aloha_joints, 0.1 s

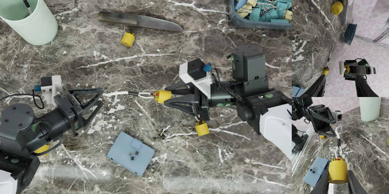R joints 13 106 56 -5 -68 -30, 330 -67 120, 0 95 -30, 92 -12 -38, 31. L joints -17 88 26 39 35 -90, 326 99 117, 54 -78 -32, 39 -11 91, 51. Camera 225 4 768, 16 -2 -99, -1 -100 2
[-0.296, 1.540, 0.459, 0.682, 0.618, -1.579, 0.55, 0.225, 1.844, 0.981, -0.091, -1.191, -0.517, 0.33]

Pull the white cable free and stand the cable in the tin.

[-0.318, 1.595, 0.502, 0.714, 0.589, -1.591, 0.56, 0.225, 1.844, 0.981, -0.091, -1.191, -0.517, 0.00]
